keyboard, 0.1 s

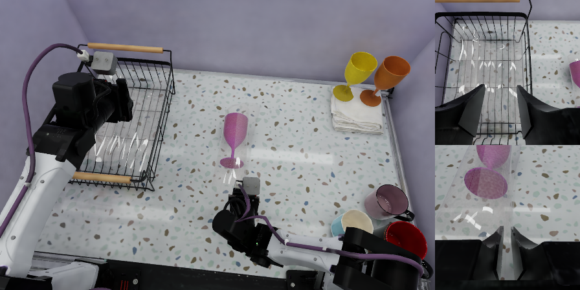R 73 801 249, 7 31 95, 100 -1 -7, 13. L -253 591 417, 8 49 87, 100 1 -10, 49. Camera 867, 0 90 44, 100 0 0

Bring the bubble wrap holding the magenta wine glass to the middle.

R> d5 s10 q1 x13
